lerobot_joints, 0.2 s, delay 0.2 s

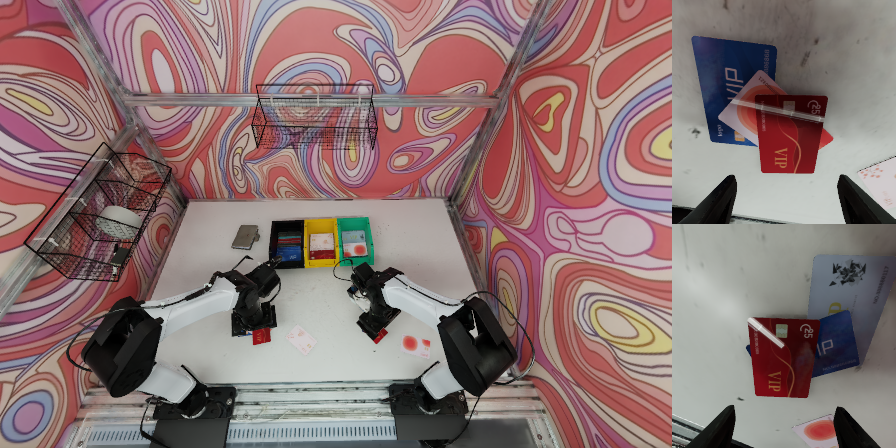R joints 33 86 49 -56 2 -9, 186 -188 49, -2 -4 -100, 66 -75 2, 71. L joints -37 88 50 -54 1 -50, 184 165 46, -4 2 -100, 24 -97 -3, 71. Camera -127 -58 908, 63 -1 -77, -1 -100 0
{"right_j1.pos": 32.7, "right_j2.pos": 86.0, "right_j3.pos": 48.7, "right_j4.pos": -56.5, "right_j5.pos": 1.8, "right_j6.pos": -9.1, "right_grip.pos": 79, "left_j1.pos": -37.3, "left_j2.pos": 87.9, "left_j3.pos": 49.8, "left_j4.pos": -54.4, "left_j5.pos": 0.6, "left_j6.pos": -49.8, "left_grip.pos": 78}

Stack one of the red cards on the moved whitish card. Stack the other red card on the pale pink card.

{"right_j1.pos": 34.0, "right_j2.pos": 86.2, "right_j3.pos": 49.8, "right_j4.pos": -55.6, "right_j5.pos": 2.5, "right_j6.pos": -6.7, "right_grip.pos": 79, "left_j1.pos": -36.6, "left_j2.pos": 86.1, "left_j3.pos": 49.7, "left_j4.pos": -53.3, "left_j5.pos": 0.0, "left_j6.pos": -48.4, "left_grip.pos": 79}
